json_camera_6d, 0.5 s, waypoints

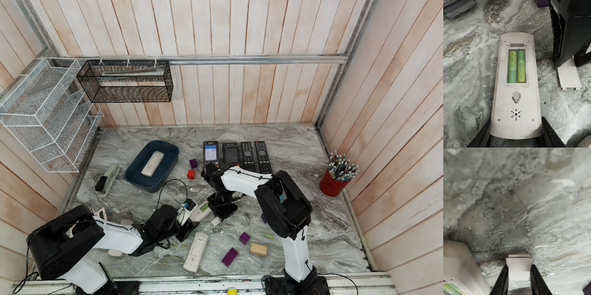R -7 265 917, -12 75 65, 69 53 -49, 24. L -112 276 915, 57 -2 82, 69 55 -47, 48. Camera 891, -1 -64 -77
{"right": {"position": [-0.007, 0.265, 0.917], "rotation": [0.714, -0.390, 0.581, 0.690, 0.533, -0.490], "gripper": 0.024}, "left": {"position": [-0.112, 0.276, 0.915], "rotation": [0.444, -0.836, -0.322, 0.694, 0.548, -0.466], "gripper": 0.048}}

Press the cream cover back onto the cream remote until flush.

{"right": {"position": [-0.034, 0.216, 0.898], "rotation": [0.706, -0.396, 0.587, 0.690, 0.569, -0.447], "gripper": 0.020}, "left": {"position": [-0.112, 0.276, 0.915], "rotation": [0.445, -0.836, -0.322, 0.694, 0.549, -0.466], "gripper": 0.041}}
